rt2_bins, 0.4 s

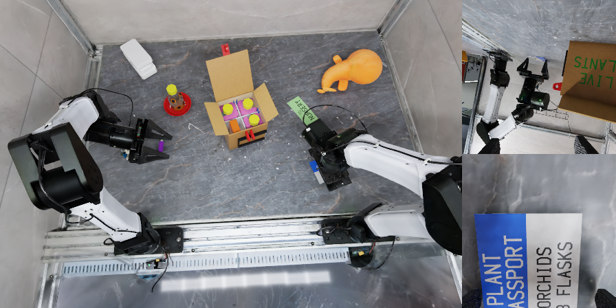R 190 -254 20, 7 -25 -97, -95 -30 1, 94. L 247 233 147, -12 -90 -43, 98 -4 -19, 57. Camera -21 53 804, 34 0 -94, -5 -100 -2

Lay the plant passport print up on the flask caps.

0 128 128 126 128 128 128 1 129 128 128 128 128 128 99
